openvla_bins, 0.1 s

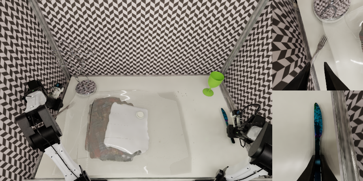R 545 228 924, 6 11 99, 100 2 -6, 15. L -459 85 942, 2 23 97, 96 27 -8, 33. Camera 878, 0 -63 -78

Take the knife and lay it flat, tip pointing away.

129 125 128 130 129 127 81 126 132 135 127 128 128 89
